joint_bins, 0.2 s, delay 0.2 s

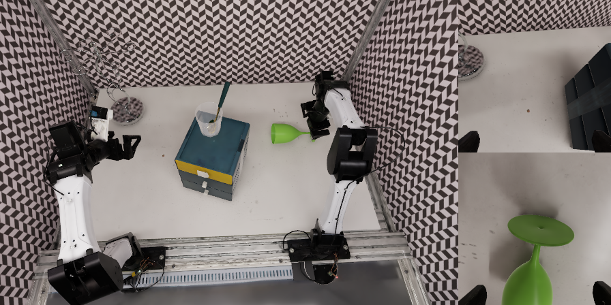R joints -5 117 103 -66 -3 75, 432 -338 102, 15 2 -99, -98 -16 -15, 94. L joints 18 60 61 -41 37 15, 311 298 263, 75 -40 -54, -34 -92 21, 94. Camera -165 7 971, 50 -3 -87, -5 -100 0

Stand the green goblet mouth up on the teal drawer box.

128 127 126 129 128 53 255 128 128 128 128 128 128 255
